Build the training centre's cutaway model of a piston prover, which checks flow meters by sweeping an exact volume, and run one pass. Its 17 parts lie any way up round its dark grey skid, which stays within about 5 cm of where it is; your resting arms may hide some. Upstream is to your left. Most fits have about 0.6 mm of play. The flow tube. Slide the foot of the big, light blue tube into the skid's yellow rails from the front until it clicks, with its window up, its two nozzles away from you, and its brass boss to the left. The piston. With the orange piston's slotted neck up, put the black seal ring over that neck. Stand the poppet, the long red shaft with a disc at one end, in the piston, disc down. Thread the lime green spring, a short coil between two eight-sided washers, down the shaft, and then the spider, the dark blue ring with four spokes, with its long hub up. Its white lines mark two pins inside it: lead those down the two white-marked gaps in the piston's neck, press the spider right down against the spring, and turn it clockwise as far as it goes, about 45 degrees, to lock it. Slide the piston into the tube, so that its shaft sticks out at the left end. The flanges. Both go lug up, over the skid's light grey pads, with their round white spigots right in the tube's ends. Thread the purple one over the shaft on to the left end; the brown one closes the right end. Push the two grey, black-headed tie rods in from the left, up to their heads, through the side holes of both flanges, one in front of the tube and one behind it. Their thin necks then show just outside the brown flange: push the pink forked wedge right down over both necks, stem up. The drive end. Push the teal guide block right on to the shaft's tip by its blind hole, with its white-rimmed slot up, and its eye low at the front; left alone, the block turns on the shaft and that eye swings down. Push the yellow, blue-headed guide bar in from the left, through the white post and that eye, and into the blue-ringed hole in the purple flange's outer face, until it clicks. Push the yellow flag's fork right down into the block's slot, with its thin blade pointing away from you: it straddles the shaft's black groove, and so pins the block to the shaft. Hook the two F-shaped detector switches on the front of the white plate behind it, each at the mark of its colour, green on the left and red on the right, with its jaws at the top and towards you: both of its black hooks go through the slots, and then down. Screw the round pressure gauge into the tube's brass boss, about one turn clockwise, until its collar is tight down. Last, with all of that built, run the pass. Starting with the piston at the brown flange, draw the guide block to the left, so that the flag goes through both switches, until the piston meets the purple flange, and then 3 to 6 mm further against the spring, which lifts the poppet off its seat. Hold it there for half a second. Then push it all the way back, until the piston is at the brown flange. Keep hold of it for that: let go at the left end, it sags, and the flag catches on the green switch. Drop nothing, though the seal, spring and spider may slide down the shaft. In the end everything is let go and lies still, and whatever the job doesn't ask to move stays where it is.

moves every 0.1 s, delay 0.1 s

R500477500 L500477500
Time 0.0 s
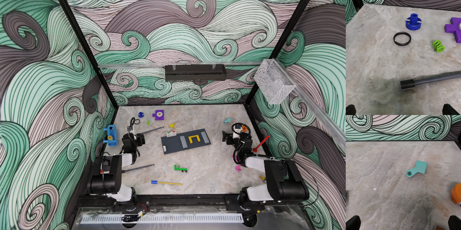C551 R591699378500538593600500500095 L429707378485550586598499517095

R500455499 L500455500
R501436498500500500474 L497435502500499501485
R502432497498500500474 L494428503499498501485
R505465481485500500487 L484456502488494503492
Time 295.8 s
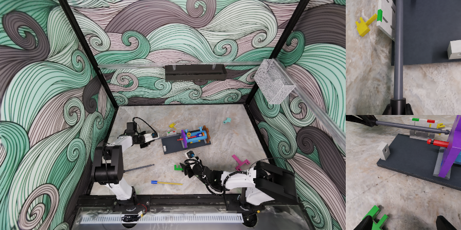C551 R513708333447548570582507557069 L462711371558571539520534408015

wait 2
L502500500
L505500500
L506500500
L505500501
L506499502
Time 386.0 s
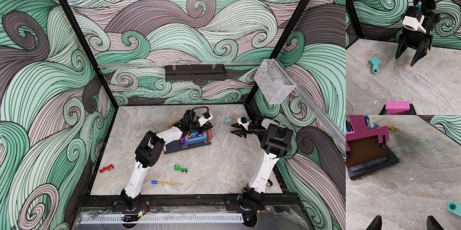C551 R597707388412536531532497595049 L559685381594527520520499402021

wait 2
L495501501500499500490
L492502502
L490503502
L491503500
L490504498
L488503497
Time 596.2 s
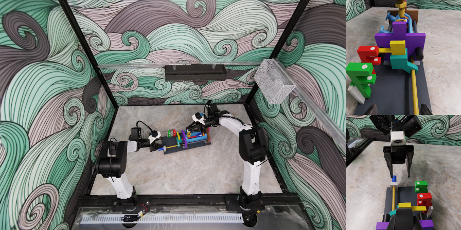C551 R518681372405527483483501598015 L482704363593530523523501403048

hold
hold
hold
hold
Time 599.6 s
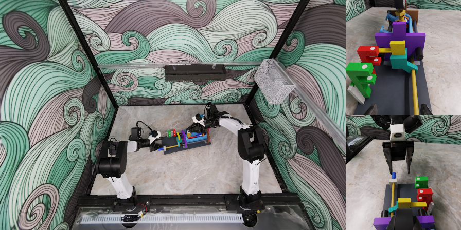C551 R519686372405527483482501598015 L482704363593530523523501403048

R500505501
R500504501
hold
hold
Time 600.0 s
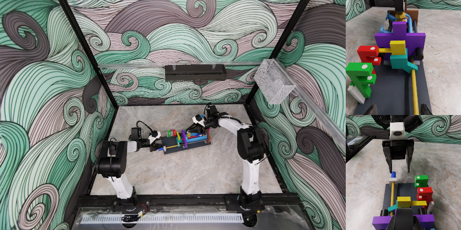C551 R519687373405526483482501598015 L482704363593530523523501403048

hold
hold
hold
R499501501500502500490
R498501501500505500490
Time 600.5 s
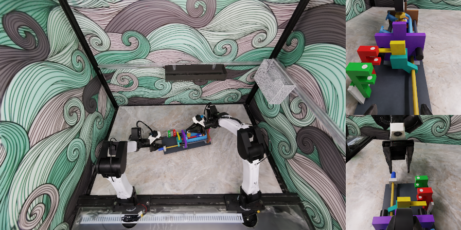C551 R519687373405526483482500598015 L482704363593530523523501403048

R498501501500507499490
R498500503501509497490
R498501505500511496490
R498501505499513496490
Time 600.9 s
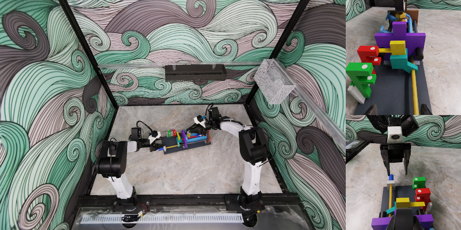C551 R520687372403522487487499599015 L482704363593530523523501403048

R497501505499514496490
R497501506498516496490
R498501506497518496490
R498501507497520497490
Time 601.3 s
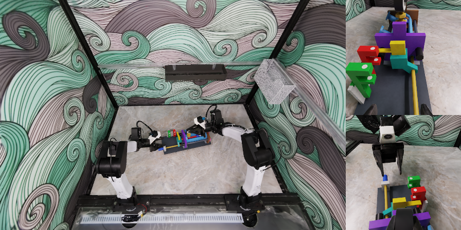C551 R520687373403522498497497600015 L482704363593530523523501403048

R498501507497523498490
R499501508496526499490
R499501508496529499490
R500501509496530500490
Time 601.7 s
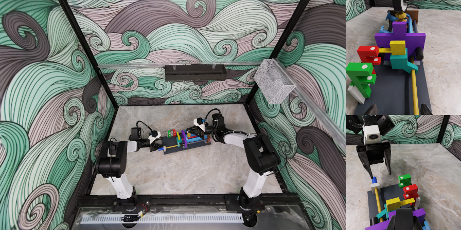C551 R519687373404523517516497599015 L482704363593530523523501403048

R501501508495531500490
R501501508495531500490
R502502508496531500490
R502501508496531501490
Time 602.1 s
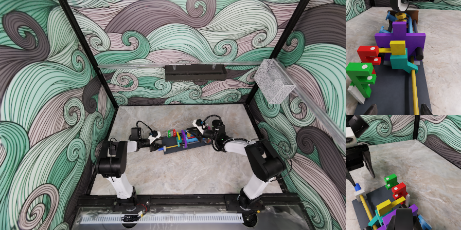C551 R519687374412524542542498591015 L482704363593530523523501403048

R503501507497530501490
R504501507497529501490
R504501506498529501490
R504501506498528501490
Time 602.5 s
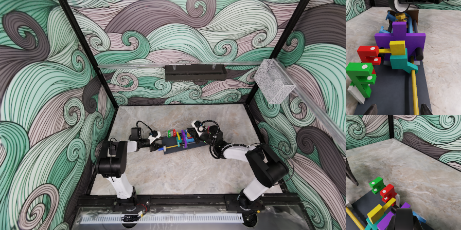C551 R519687374426524563565499576015 L482704363593530523523501403048

R505501505498528501490
R505502505498528501490
R505502504498528501490
R505502504498528502490
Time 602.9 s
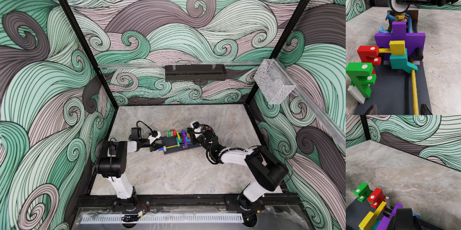C551 R520687375444525579582499557015 L482704363593530523523501403048

R505502504498528502490
R505502504498528502490
R506502504498528501490
R506502503498529501490
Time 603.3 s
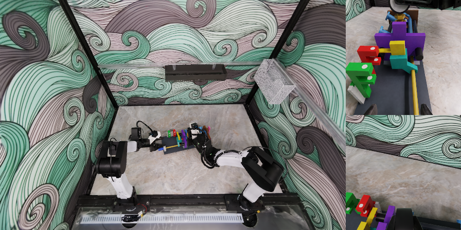C551 R520687375466524591594500535015 L482704363593530523523501403048

R506502503498529501490
R506502502498530501490
R506502502498530502490
R507502501499530502490
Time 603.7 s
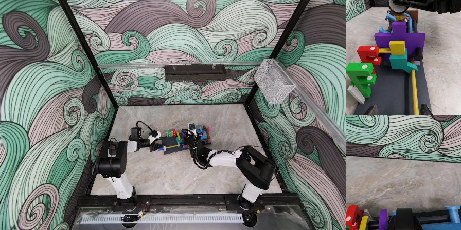C551 R521687376493525597600499508015 L482704363593530523523501403048

R507501501499527502490
R507501500500525503490
R506501500500521503490
R505501499500519503490
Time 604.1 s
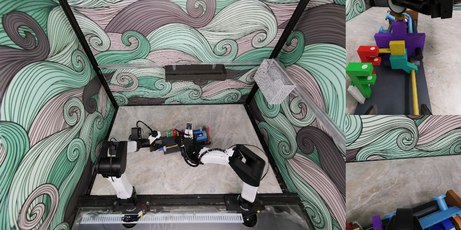C551 R521687376518525595598498482015 L482704363593530523523501403048

R504501499500517502490
R503501498500515502490
R503500498501513502490
R503500498501511502490
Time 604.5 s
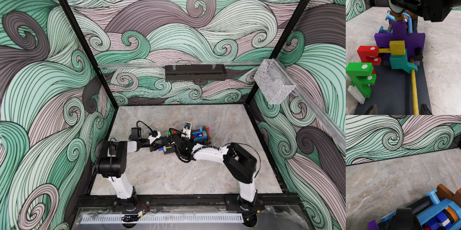C551 R522687376534525591594498465015 L482704363593530523523501403048

R502500498501508502490
R502501498501505502490
R502501499501503501490
R501500499
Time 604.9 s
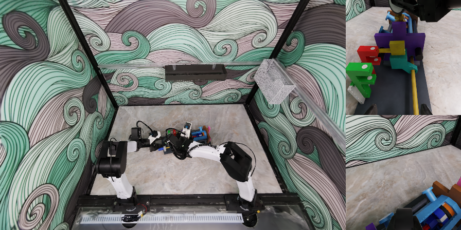C551 R522687376539525589591500460015 L482704363593530523523501403048

hold
hold
hold
hold
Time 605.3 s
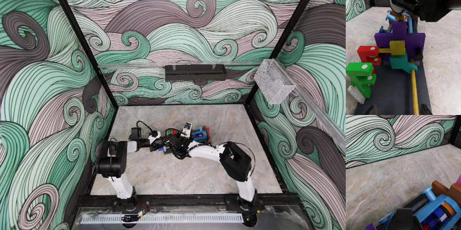C551 R522687375540525588591501459015 L482704363593530523523501403048

hold
hold
hold
R500500500500500500540
R500500500500500500540
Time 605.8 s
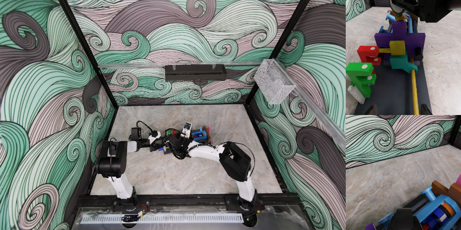C551 R522687375540525588591500458020 L482704363593530523523501403048

R500500501496493501536
R501495502493487503508
R500491502491481504500
R497482505490478507500
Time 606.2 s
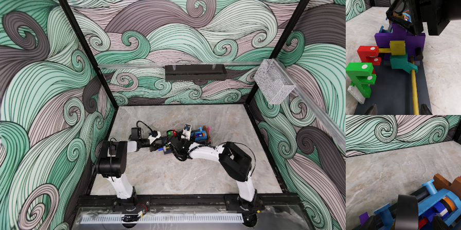C551 R523693374535531588593495465061 L482704363593530523523501403048

R493483505490477507500
R490483505490475508500
R489484503490475507500
R490485502490474507500
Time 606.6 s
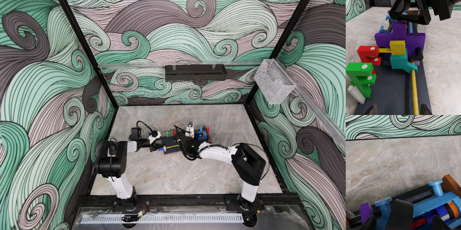C551 R524693375516546587599494485061 L482704363593530523523501403048

R489484502491474507500
R489484500491473507500
R489484500491473507500
R489484498490473507500
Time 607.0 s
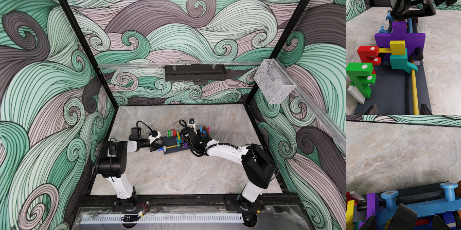C551 R524693376496559581600497507061 L482704363593530523523501403048

R490485496490473507500
R489484495490472506500
R488480496491472507500
R486475497492472508500
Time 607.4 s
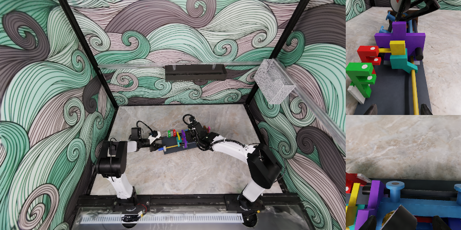C551 R524696375477571566596504529061 L482704363593530523523501403048

R486474497492472508500
R487477496492472508500
R488483495491471507500
R490490493489471506500
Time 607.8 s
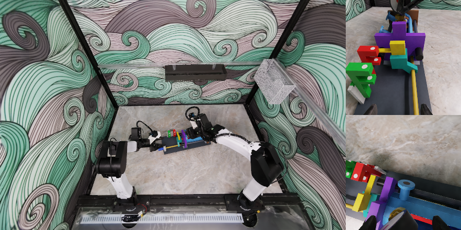C551 R523692376460577550587514548061 L482704363593530523523501403048

R490493492489471505500
R492491491489472505500
R493490490489472505500
R494490490489472506500
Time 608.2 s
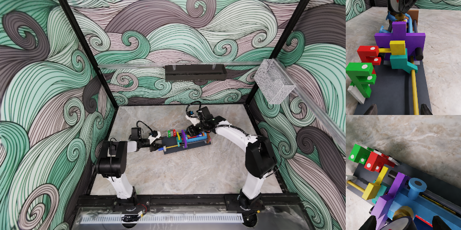C551 R521693376448581527573526564061 L482704363593530523523501403048

R495490489489472506500
R497490487488472506500
R498490487488472506500
R500489486487472506500
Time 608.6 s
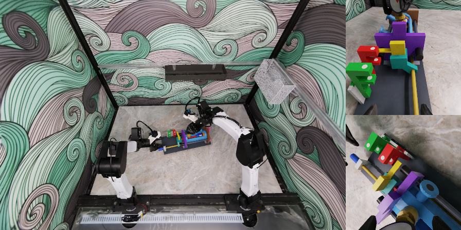C551 R520693376442581502555538575061 L482704363593530523523501403048

R501490486491480505500
R503490485495487505500
R505490486498493504500
R502488492500496504500
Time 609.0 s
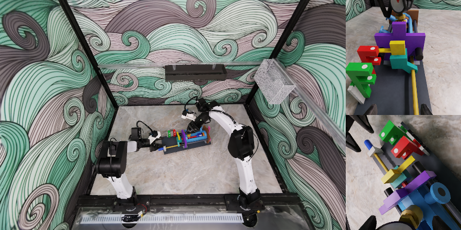C551 R520693374441579484541546579061 L482704363593530523523501403048

R500488495501497504500
R498488497501498504500
R498488498502498504500
R499489500502499503500
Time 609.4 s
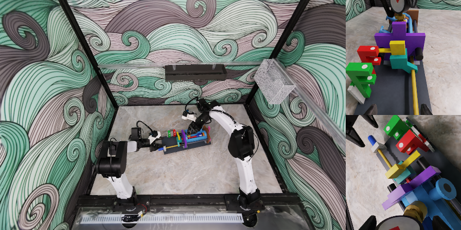C551 R520693373441578481538548579061 L482704363593530523523501403048

R499490501502500503500
R500491501
R499492501
R499494501
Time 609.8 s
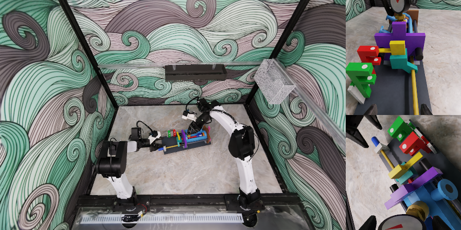C551 R520691372439577481537549579061 L482704363593530523523501403048

R499497501
hold
R499502501
hold
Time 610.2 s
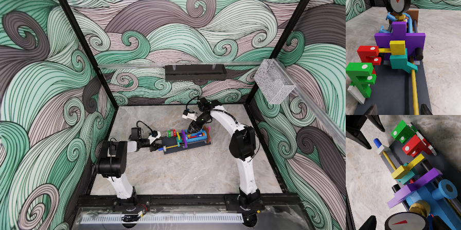C551 R520690373439577482536548580061 L482704363593530523523501403048

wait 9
R501502500500500499495
R501501500500500499495
R501501500500500499493
R501501500500500499493
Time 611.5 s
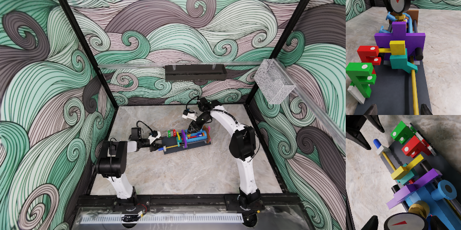C551 R520690373438577482537548580056 L482704363593530523523501403048

R501501500500500499493
R501501500500500499493
R501501500500500499493
R501501501500500499493
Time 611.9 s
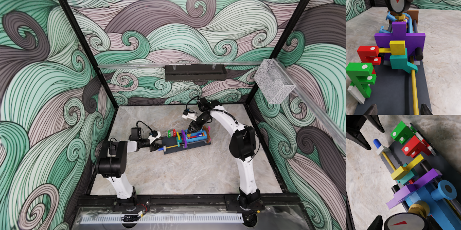C551 R520690373438577482537548580046 L482704363593530523523501403048

R500501501500500500493
R500501501500500500493
R500501501500500500495
R499501501500507500495
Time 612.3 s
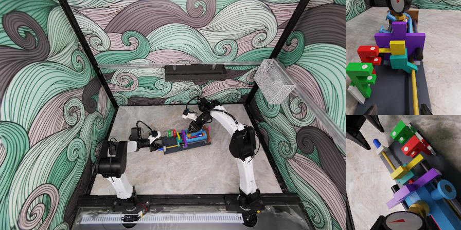C551 R520690373439577482537548580042 L482704363593530523523501403048

R497501501500515500506
R498501501500522500500
R498501503500526500500
R498501504499528500500
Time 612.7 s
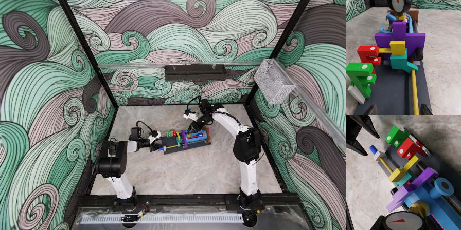C551 R520690373436576492547547575042 L482704363593530523523501403048

R498501505499529500500
R498501506499529500500
R498501506499530500500
R499502505498530501500
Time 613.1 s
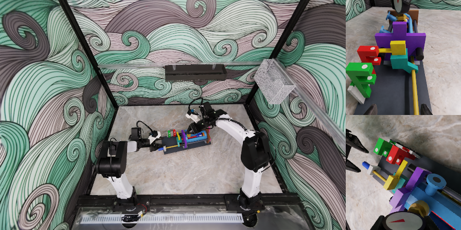C551 R520690373437577509565546560042 L482704363593530523523501403048

R499502505498530501500
R499502505498530501500
R499502505498530501500
R500502504499530502500
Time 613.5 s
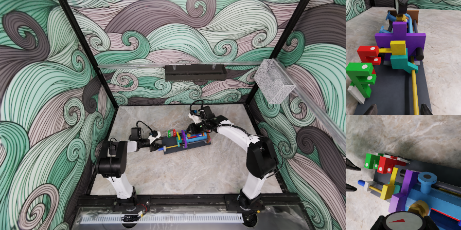C551 R520690373442577526579546539042 L482704363593530523523501403048

R500502504499530502500
R500502504500530502500
R500502504500530502500
R500502504500530502500
